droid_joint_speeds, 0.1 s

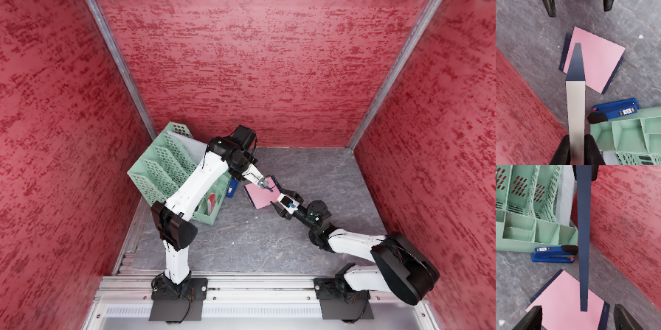R joints 32 77 20 51 -12 -29, 306 -75 170, 71 69 -12, 66 -59 47, 60. L joints -33 110 123 -76 8 103, 360 42 266, 31 -36 -88, -60 65 -47, 10. Camera -120 64 894, 64 -1 -77, 0 -100 1

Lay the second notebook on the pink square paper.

[0.02, 0.01, 0.00, -0.02, 0.04, 0.00, 0.31, 0.01, 0.01, 0.03, -0.02, 0.01, 0.01, 1.00]
